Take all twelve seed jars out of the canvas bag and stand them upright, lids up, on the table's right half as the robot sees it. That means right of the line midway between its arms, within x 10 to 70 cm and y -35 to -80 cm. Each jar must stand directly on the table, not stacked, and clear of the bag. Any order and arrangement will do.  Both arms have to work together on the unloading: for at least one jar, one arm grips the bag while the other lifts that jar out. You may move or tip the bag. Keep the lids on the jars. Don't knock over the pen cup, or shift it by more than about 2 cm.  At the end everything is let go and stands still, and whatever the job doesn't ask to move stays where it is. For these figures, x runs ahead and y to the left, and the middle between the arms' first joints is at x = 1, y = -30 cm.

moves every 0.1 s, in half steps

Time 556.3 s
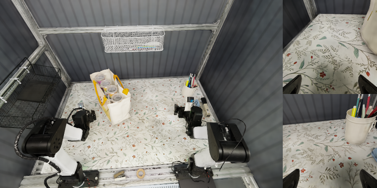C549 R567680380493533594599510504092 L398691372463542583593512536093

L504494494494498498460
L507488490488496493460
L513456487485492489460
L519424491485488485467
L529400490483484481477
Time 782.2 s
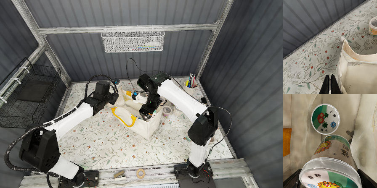C549 R508655347485599496552511585083 L454655387513557581585535462006

R477338509551506549500 L490500507
R478350507548504545500 L490500507
R480350503546504545500 L490500507
R496338498550506547500 L490500507
R498352500546506543500 L490500507
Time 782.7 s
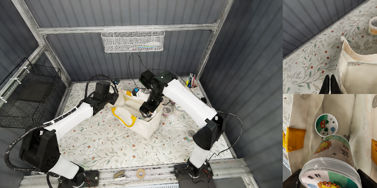C549 R508647347477597506553507585083 L454655387513557581585535461006

R510336495550506547500 L490500507
R506356500544506540500 L490500505
R506354506548506545500 L488500507502494500496
R521352519552508543500 L488500505502494500496
R541344528556510545500 L490500505502494500496
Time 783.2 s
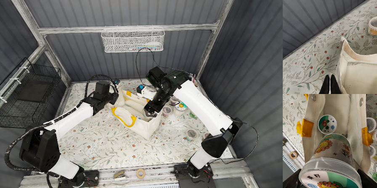C549 R513637343471595513554505584083 L454655387514557581585535461006

R531354528554508541500 L490500505502494500496
R513370525552504537500 L490500505502494500496
R516376531554502533500 L490500505502494500496
R536374542558504533500 L490500505502494500496
R558374547560506531500 L490500505502494500496
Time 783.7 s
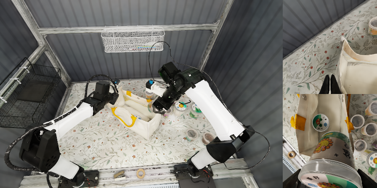C549 R523631345469593519559503580083 L454655387514557581585535461005

R568378546563506529500 L490500505502494500496
R566396542561504523500 L490500505502494500496
R570414544557504517500 L490500505502494500496
R564426547557502513500 L496492504502494504496
R551426557561498513500 L502484500501494510496
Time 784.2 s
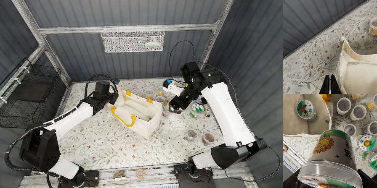C549 R542633345474595520567503574083 L454655387513557581586535462005

R545430556561496513500 L512474497501494514496
R543434558561494513500 L520464493503494518496
R543442558559494511500 L525456491505494520496
R541448560560492507500 L528448492509498521496
R541454562558492503500 L536440492511502521496
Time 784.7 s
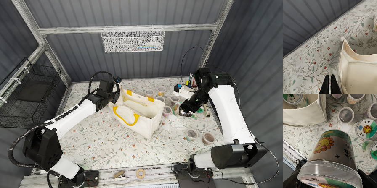C549 R555641344477596514570507572083 L454653386504561579585539465006

R543458566558492501500 L540436492513504523496
R548462571556492499500 L544434494513506523496
R550468575554494497500 L546432494515508523496
R554474579552494493500 L548434495515508523496
R558482583549494491500 L548434493515508523496
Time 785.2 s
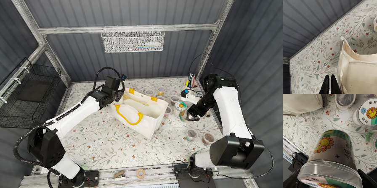C549 R567650341477597504570514570083 L459646385496561579581548467006

R564488586547494488500 L548434493515508525496
R571492586545494484500 L548434493513508523496
R577496586543494480500 L548434493513510523495
R581500586539494478500 L549436491513510523495
R585504587537494478500 L547434490513508523495
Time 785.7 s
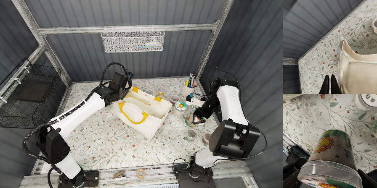C549 R577660341478597491570523568083 L466639384491559581576557468006

R587510587533494476500 L547434488513508523496
R589514587531494476500 L547434490513508521495
R591518589529494476500 L543436490513508519495
R591524591531494476500 L534446494511508513495
R589528597533496476500 L524454493512508509495
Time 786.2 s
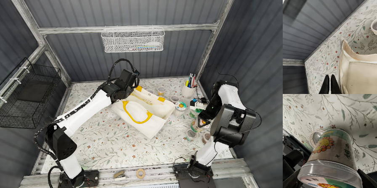C549 R587671340478594474569534564083 L471634384486556581571563468006

R581526600541496474500 L518460495510508507496
R572532606545496474500 L516460495512508507495
R564528608550496473500 L516460495512508507495
R558538615554496473500 L516462495512508507495
R556546617556498473500 L514464495510508505495
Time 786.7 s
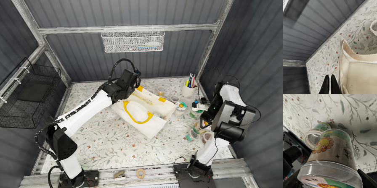C549 R591674339477592468568539562083 L472633383486555582570564468006

R556546617558498473500 L508470498508506502495
R558552621558498473500 L502476498506504502495
R559560623560498471500 L498480500
R559558625560498471500 L496484498
R559558627560498471500 L496486498
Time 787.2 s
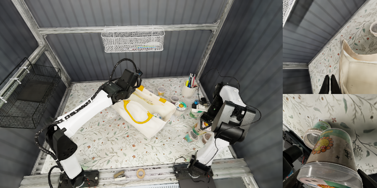C549 R591675337477591466567540562083 L474630383487553584566568468006

R561556631562500471500 L496490498
R563554636562500469500 L498492498
R563552640564500469500 L500496500
R560552643566500469500 L502498500500500494495
R560550645568500470500 L502498500500500494495
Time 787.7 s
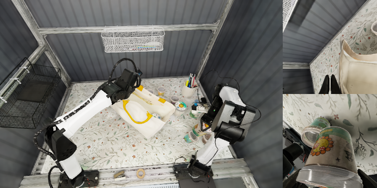C549 R591676335477590463567542561083 L473630383487552584565568468006

R560548647568500470500
R560548651570502470500
R500500500500500500500 L500500500500500500495
R500500500500500500500
R496474492
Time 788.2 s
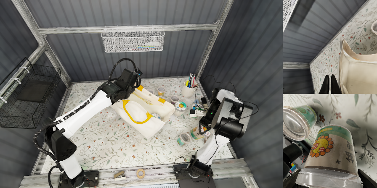C549 R590683333475585455565550558083 L473630383487552584565568468006

R498470498
R503464510510500497500
R505460512514500495500
R505460514514500495500
R505460514514500495500
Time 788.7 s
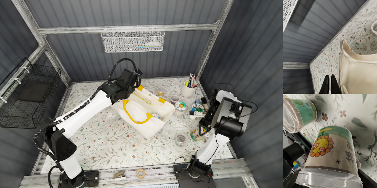C549 R590684332474584453564552557083 L473630383487552584565568468006

R503462512512500495500
R502464508510500497500
R498474500
R494484492
R493492490494500504500
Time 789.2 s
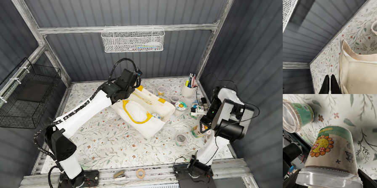C549 R591680334477589460566545560083 L473630383487552584565568468006

R493494488494500504500
R493494488494500504500
R492486492502500500500
R490480493510500497500
R490468497523500491500
R488464499533500488500
R488466507537498484500
R491472518541496482500
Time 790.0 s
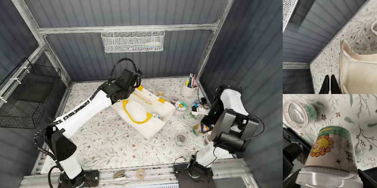C549 R589671332484595473568531567083 L473630383487552584565568468006

R498480534543490476500
R508486546546488472500
R519494561544478468500
R530500574540472462500
R540510584534466462500
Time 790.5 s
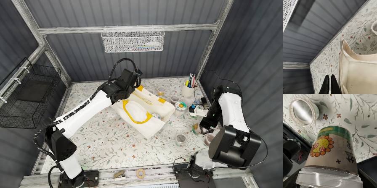C549 R586665330497599484561515578083 L473630383487552584565568468006

R543518588528462461500
R547522589522460463500
R547526589516458465500
R545530591512456467500
R545532593510456466500
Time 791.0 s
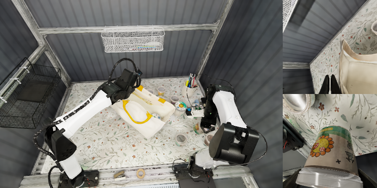C549 R589666333512598482542512590083 L473630383487552584565568468006

R545530593512456467500
R543528592512456469500
R541528590512460471500
R539528590512462471500
R534522584517474477500
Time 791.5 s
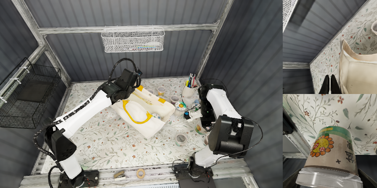C549 R592670338528593477517519597083 L473630383487552584565568468006

R532520582519476477500
R530520580519478479500
R530524580517476479500
R530526580515474479500
R528526578517476479500
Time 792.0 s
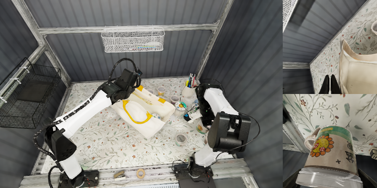C549 R594671340536591477505523597083 L473630383487552584565568468006

R526526576517476479500
R522524571519484483500
R521522565519490485500
R519520563521494487500
R517518561523496487500
